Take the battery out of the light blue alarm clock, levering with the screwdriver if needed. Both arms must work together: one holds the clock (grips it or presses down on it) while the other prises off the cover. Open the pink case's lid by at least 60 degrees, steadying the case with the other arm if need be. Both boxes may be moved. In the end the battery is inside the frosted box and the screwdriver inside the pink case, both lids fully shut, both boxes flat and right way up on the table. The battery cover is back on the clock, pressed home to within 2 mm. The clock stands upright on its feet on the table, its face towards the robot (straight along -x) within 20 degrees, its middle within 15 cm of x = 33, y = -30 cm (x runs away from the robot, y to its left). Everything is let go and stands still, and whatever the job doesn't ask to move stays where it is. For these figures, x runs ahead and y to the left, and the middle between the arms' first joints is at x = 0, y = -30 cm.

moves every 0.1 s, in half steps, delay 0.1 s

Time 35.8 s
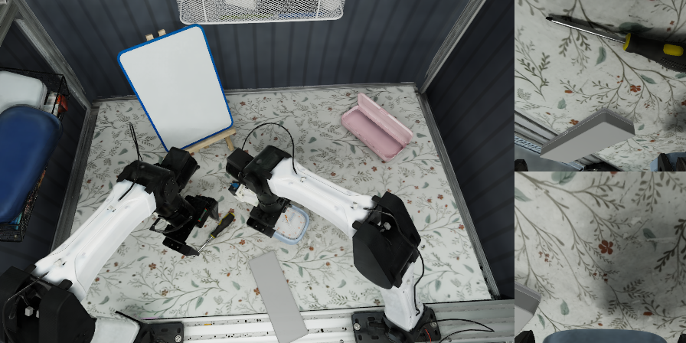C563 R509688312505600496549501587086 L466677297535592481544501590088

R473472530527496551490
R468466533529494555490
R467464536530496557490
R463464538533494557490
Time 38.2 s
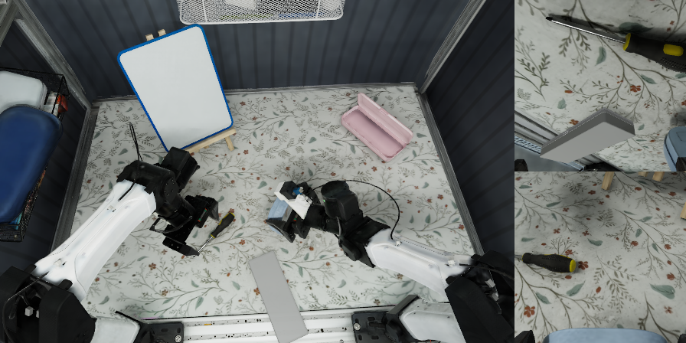C563 R507683318420546539546504589086 L466677297535592481544501590088

R483492520515498515490
R487492518514498513490
R487488518514498513490
R487488518514498513490
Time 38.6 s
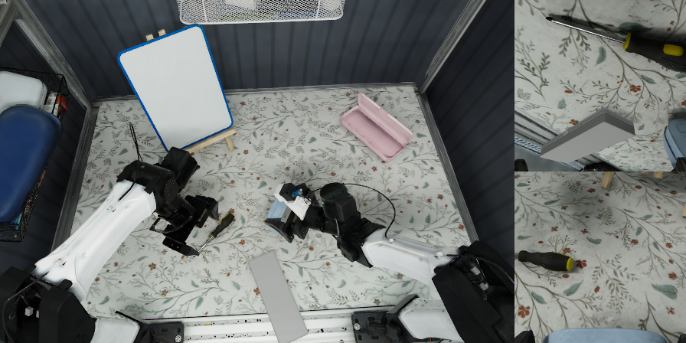C563 R507685319420545539545504589086 L466677297535592481544501590088

R487490518514498513490
R488494515511498512490
R490496515511498512490
R490494515510500511490
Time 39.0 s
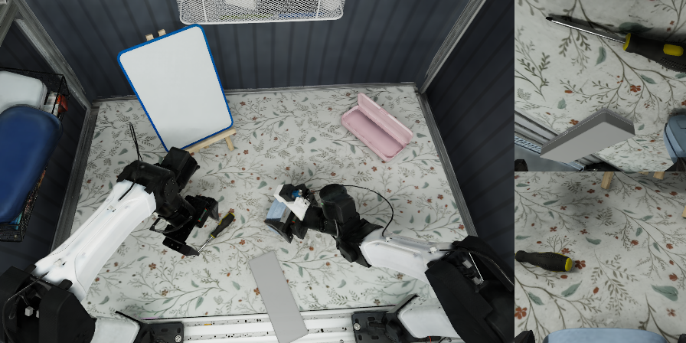C563 R507686319419544539545503589086 L466677297535592481544501590088

R491494514509500509490
R493494513506500508490
R492494511506500508490
R492494511506500508490
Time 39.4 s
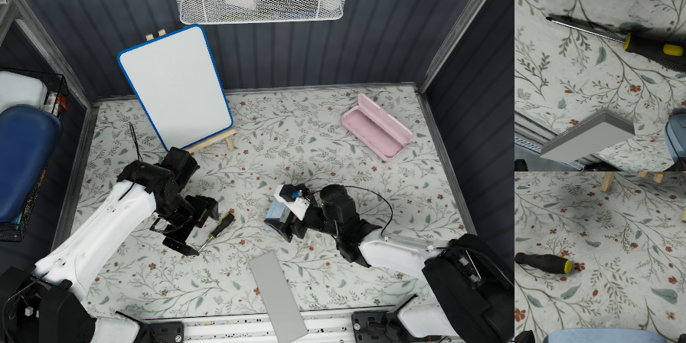C563 R506686319419543540545502589086 L466677297535592481544501590088

R492496511506500508490
R494494510506500508490
R495494507506500506490
R498496505
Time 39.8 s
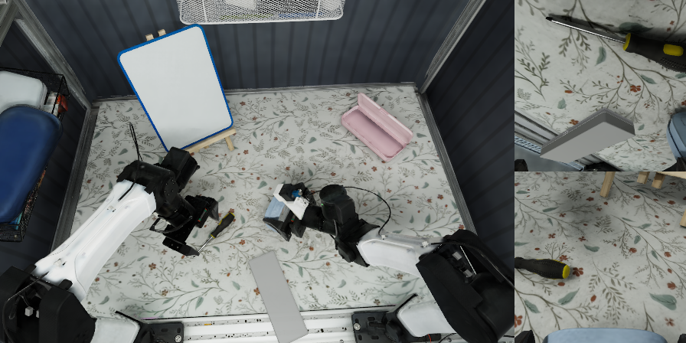C563 R506686321418540541545502589086 L466677297535592481544501590088

R499496503
R499496503
hold
hold
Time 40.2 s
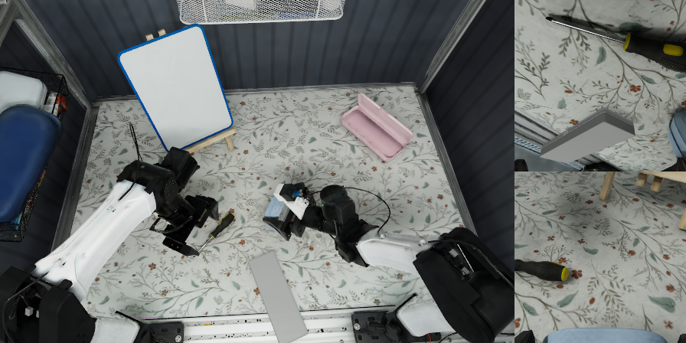C563 R506686321417539541545502589086 L466677297535592481544501590088

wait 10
R498500501
R498500501
R498502501
R500504500
R500504500
R501504497
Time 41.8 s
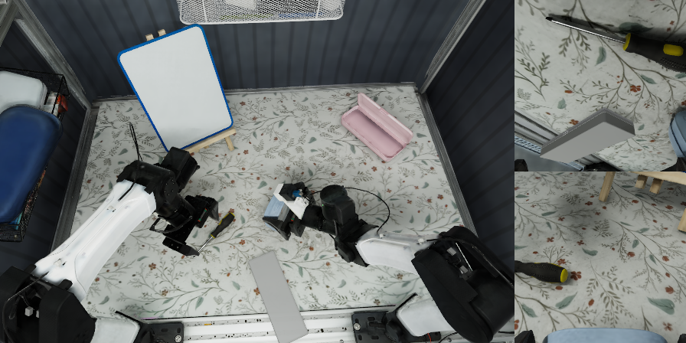C563 R505686321417538541545501589086 L466677297535592481544501590088

R501504497
R501504497
R501504497
R501504497
R501504497
R501504497499500498508
R501504497
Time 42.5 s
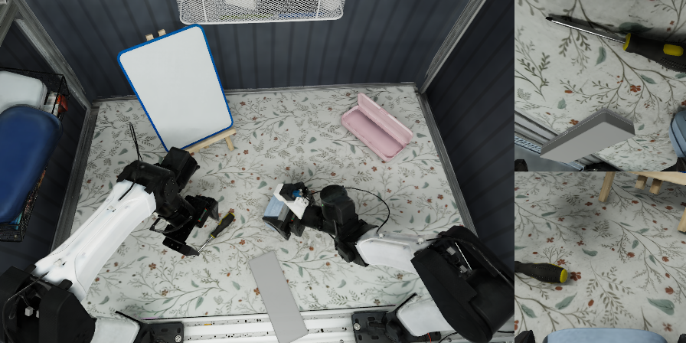C563 R505686321417538541545501589086 L466677297535592481544501590088

R503500496499500498514
R505496497
R509484495
R513474491
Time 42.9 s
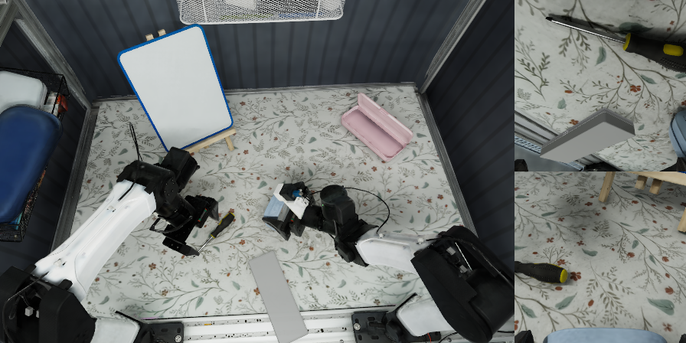C563 R505686321417538541545501589088 L466677297535592481544501590088

R523456488
R530448484496500497500
R535454484490506494500
R535462486485512492500
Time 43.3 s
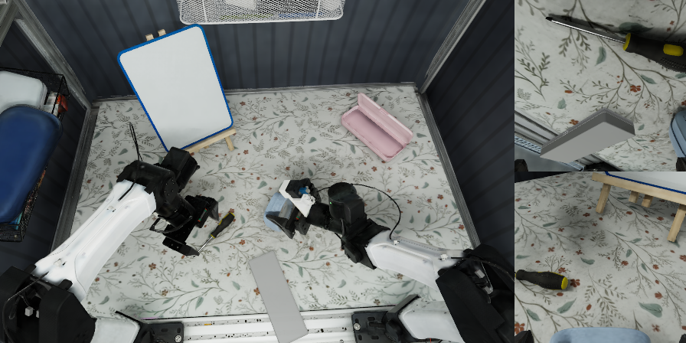C563 R509677320417536543547500588088 L466677297535592481544501590088

R532476497476520488488
R533484512470532486488
R535492522467540484483
R537496523464546483490
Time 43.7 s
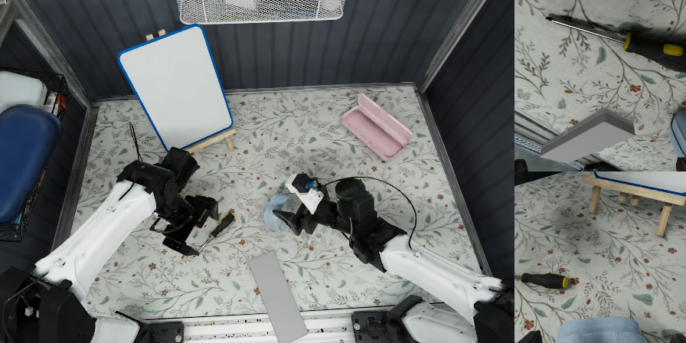C563 R513672322425545549558508581070 L466677297535592481544501590088

R538498525464548483485
R536496522464550483490
R537492519464550483486
R539494518464550483490
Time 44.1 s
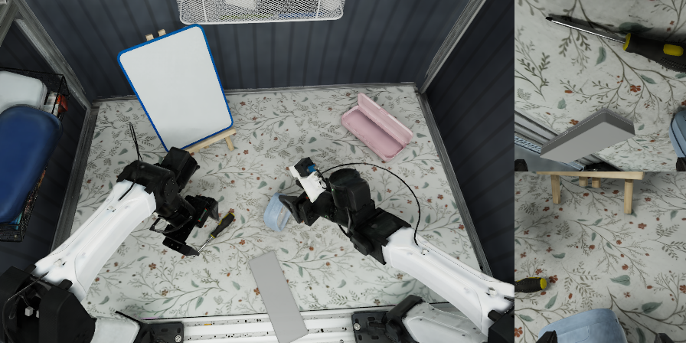C563 R516670326438555555573515567054 L466677297535592481544501590088

R538498516467546484486 L525498518
R537508510468542483490 L550494535
R535512506470536482495 L571490553
R529510498478526484500 L557496540
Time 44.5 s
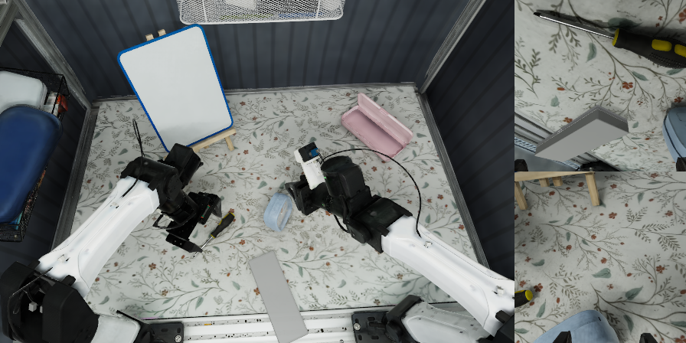C563 R520669329452566558585519549040 L471676302535592482545500589088

R526504502479526486490 L556502538
R526500502479528486490 L559506539496496502500
R524496508477530487495 L576506550
R522496502483522489500 L559508534
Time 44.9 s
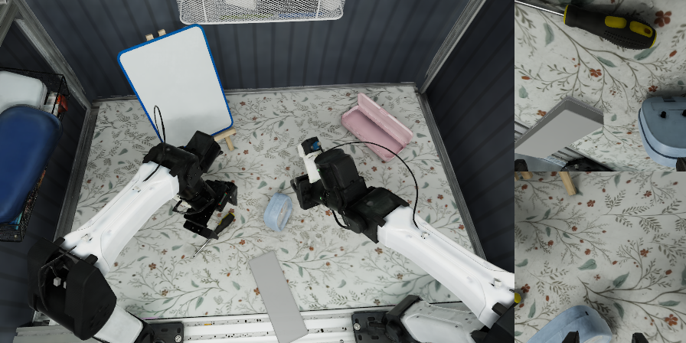C563 R522669331461573557591520537031 L480676309535592483545499589088

R524498499482524487491 L556514534495496503500
R527500499481526485491 L559516539495496503500
R527496504479528486494 L570520547
R523494501485522488500 L555522532495498503500
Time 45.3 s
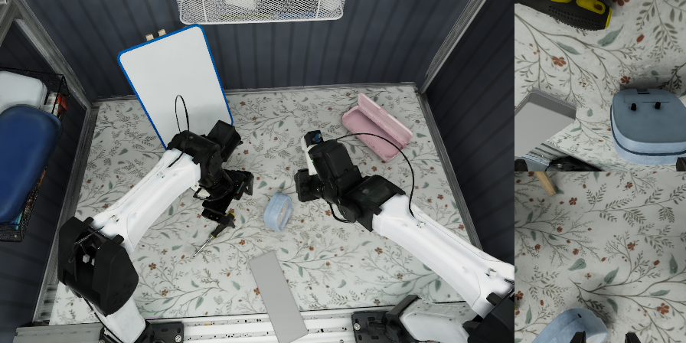C563 R523668333469578555595520525022 L490677316536592484545499589088

R525496496485520488490 L545524521493496504500
R526498493486518487491 L537520519495496503500
R523498497486518487495 L540520520
R523498497489516488500 L535522515495498503500
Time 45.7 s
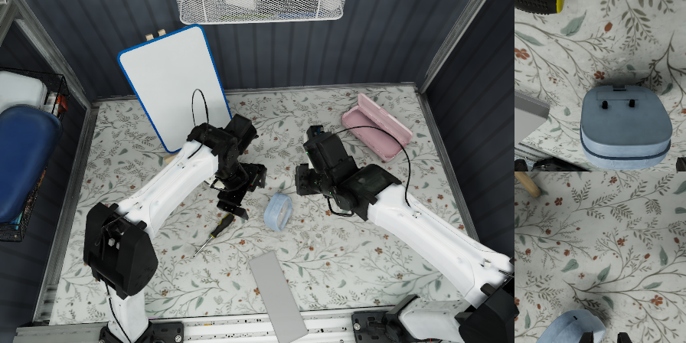C563 R525667334475582552597519516013 L496678320536592484544499590088

R520496496489514488500 L531522511495498503500
R520496494492512489500 L525520509495498503500
R519494497493510490500 L523520506495500503500
R520496494493510490500 L523520506495500503500
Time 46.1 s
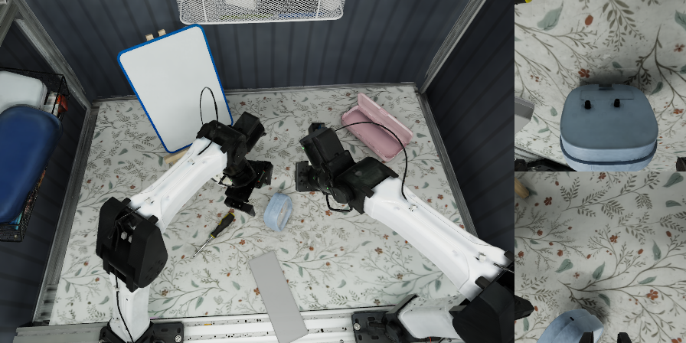C563 R525667335479584550598518511013 L499680323536592484544499590088

R519496497493510490500 L523520506493500504500
R519494497494510489500 L522520504493500504500
R519494497494508489500 L516518501493500504500
R518494495497506490500 L511518494493500504500
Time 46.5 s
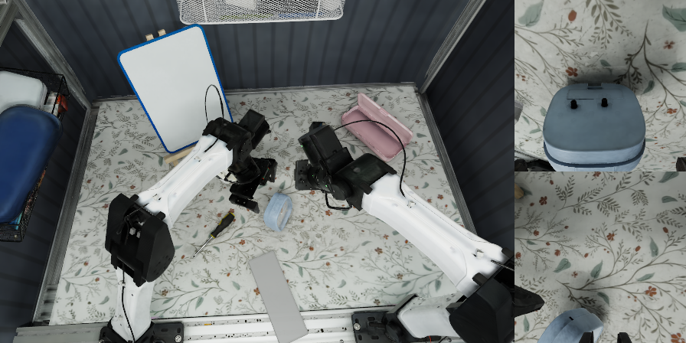C563 R526667335481585549598518507013 L501681325536592484544499590088

R518496495497504490500 L508516494495500503500
R516496496497504490500 L509514495495500503500
R516496496497504490500 L509516495495500503500
R512496496498502492500 L511514494495500503500
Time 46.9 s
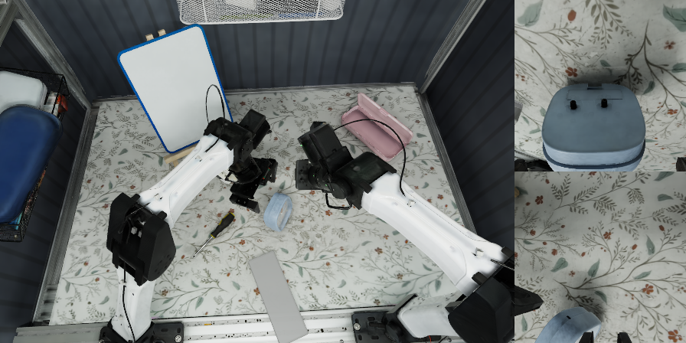C563 R527667335483586548599516506013 L501681324535592483544499590088

R510498497 L508514494
R505500497 L504508495
hold
hold
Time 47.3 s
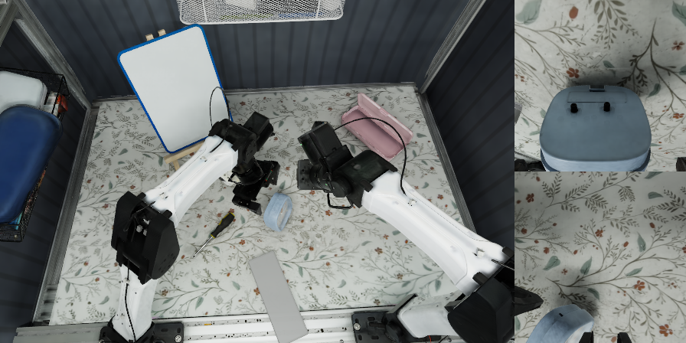C563 R528667334486587548599513505013 L502683324534592481544502590088

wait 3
L510512493
L517522484
L517522484
L514526488
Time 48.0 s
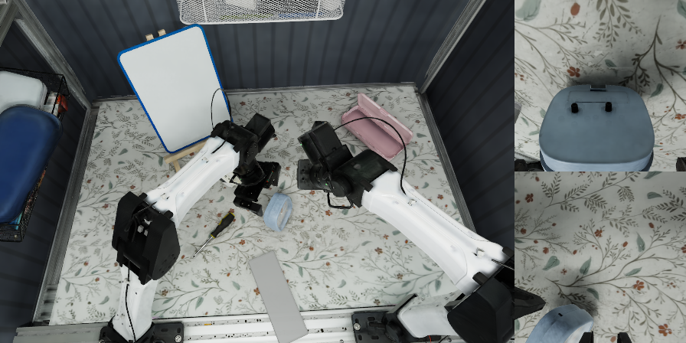C563 R528667334486587548599513505013 L504685322534592480544503590088

L512522496
L507520501
L506520499
L506518499
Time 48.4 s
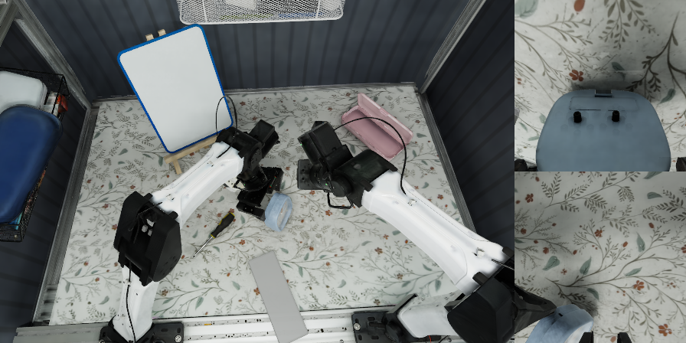C563 R528667334486587548599513505013 L505687321534592481544503590088

L505522497
L507522496
L508522498
L507524496
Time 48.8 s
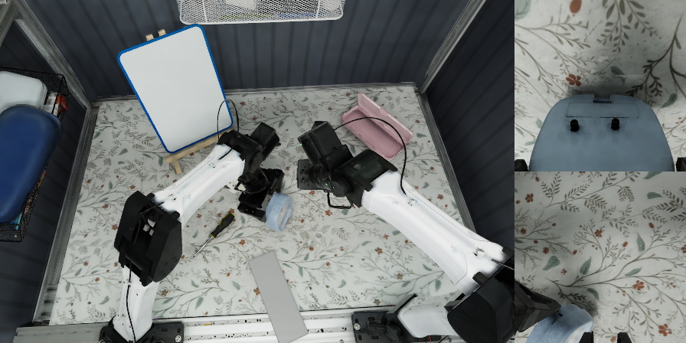C563 R528667334486587548599513505013 L506689321534592481544502590088

L505522497
L503518496
L502512499
L502512499
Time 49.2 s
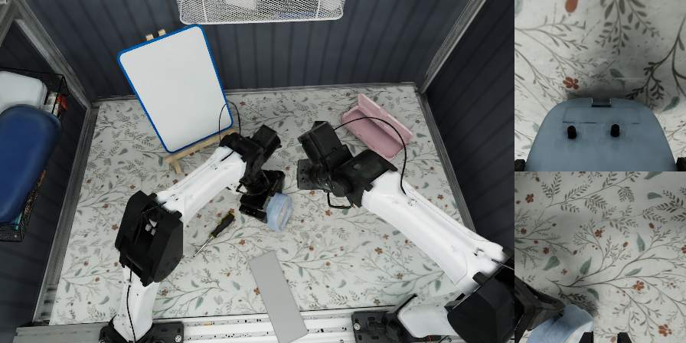C563 R528667334486587548599513505013 L506691321534592481544502590088

L502510499
L502510499
L499508498501502502481
L499508498501502502481
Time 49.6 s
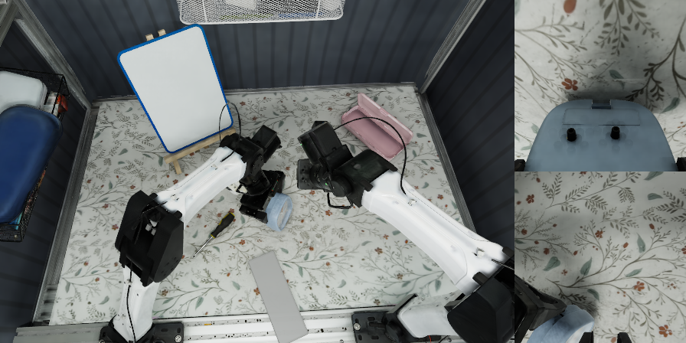C563 R528666335486587548599513505013 L506691321535592481544502590088

L499508498501502502482
L499506498501502502483
L498506496501502502483
L498508496
L498506496
L498506496
L498506496
L498506496
L498506496
L498506496
L498506496
L498506496
L498506496
L496482497503504501490
L494458501505506502490
L489442506516514501490
L485428510527520499490
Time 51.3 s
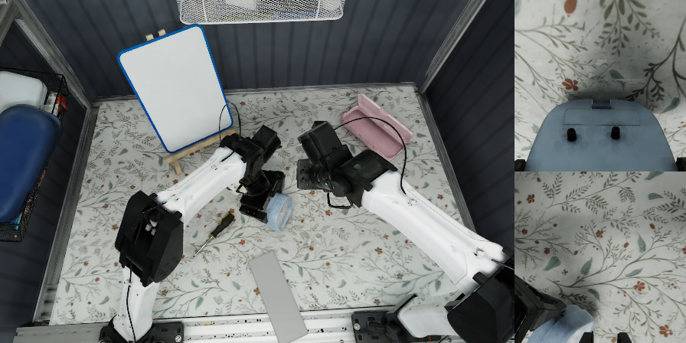C563 R528666334486587548599514505013 L506690321533592482545501589088

L480426517538526498490
L477416521546532496490
L474416523551534493490
L475424529555536493490
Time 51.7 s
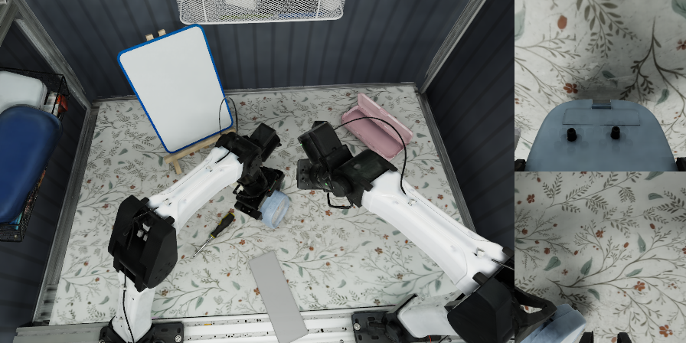C563 R528666334486587548599514505013 L503686322530595491556490582088

L476432531555538493490
L478436536557538492490
L479436543559538492490
L480434544561538491490
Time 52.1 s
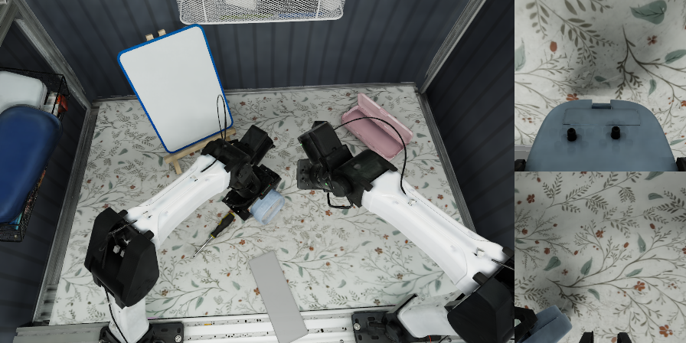C563 R528666334486587548599514505013 L498683322531595505571474565088

L482432548562538490490
L481430553565538490490
L480432556565536490490
L482432557567536490490
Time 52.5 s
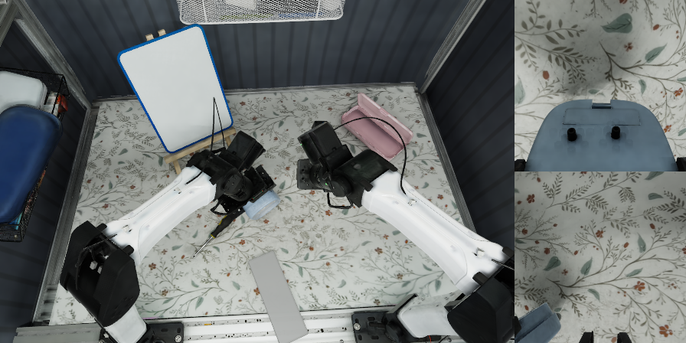C563 R528666334486587548599514505013 L495681324534593516580462547088

L484432556567536490490
L485430558569538489490
L488428558569538489490
L489428560570538488490
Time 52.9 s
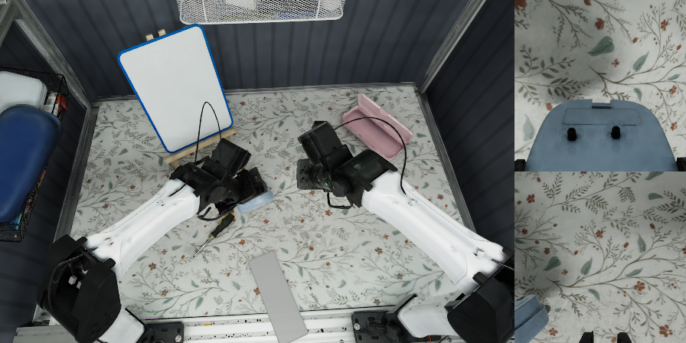C563 R528666334486587548599514505013 L490682327539587529585454525088

L491428559570538488490
L493426556571540485490
L496424556571540485490
L496422556573540484490
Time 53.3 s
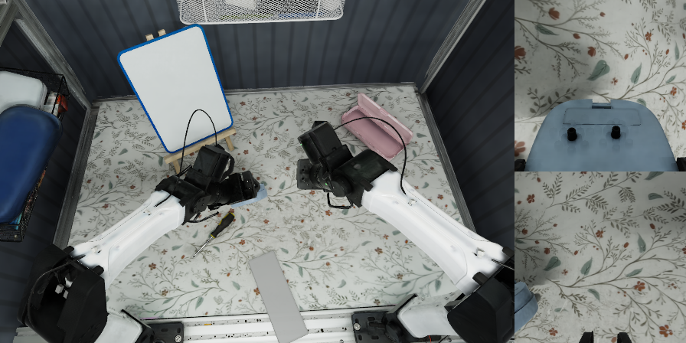C563 R528666334486587548599514505013 L485683330547579539586450497088

L498422556576542485490
L498420556576542485490
L498420556578542486490
L499418555580542485490
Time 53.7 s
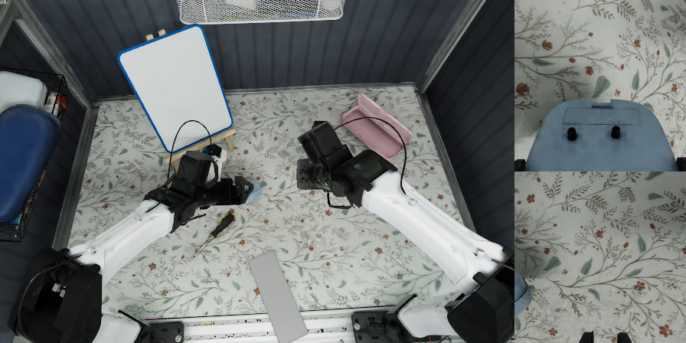C563 R528666334486587548599514505013 L482685333556570545583450476088

L498420551580542485490
L498424551578544486490
L497430549579544487490
L497442547578544488490
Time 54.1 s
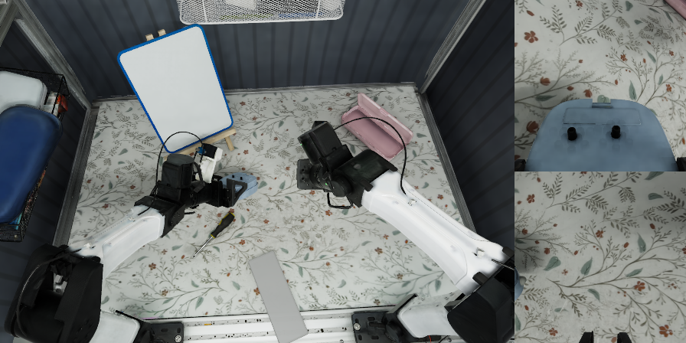C563 R528666334486587548599514505013 L479684337566556550575455451088

L496450540576544489490
L495450539577544491490
L493448538579544490490
L491450534579544492490
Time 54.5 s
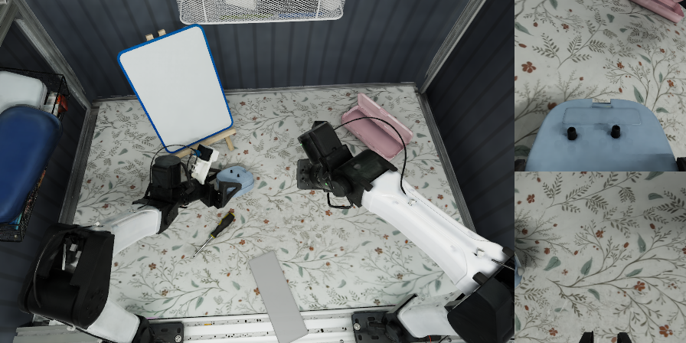C563 R528666334486587548599514505013 L476688341576543548563465431088

L491456530577542491490
L492462527575542492490
L495466525569536493490
L498466526562530494490
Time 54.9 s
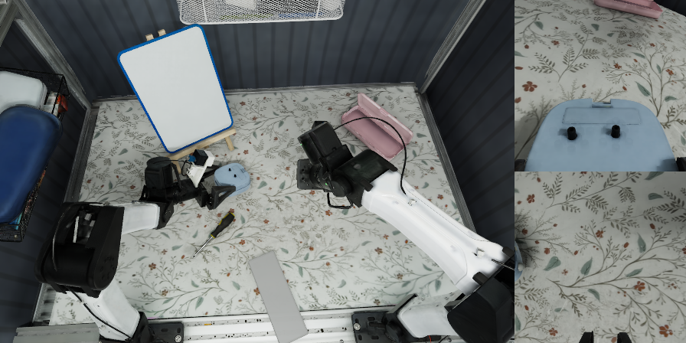C563 R528666334486587548599514505013 L473693343585532542550478416088

L500466525554522494490
L501468524547516495490
L499474523538510496490
L499482523532508497490
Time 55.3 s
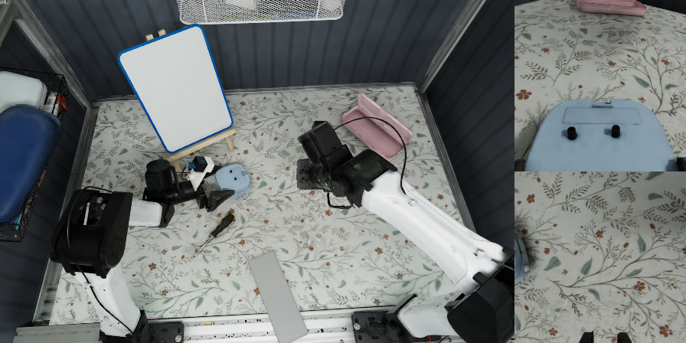C563 R528666334486587548599514505013 L474696343589525539543489410088

R474514507500494500500 L496484522526504498490
R449528515500488500500 L495486521521502498490
R426540523500482500500 L494490519517500498490
R437532518501484502500 L493488517515500499490
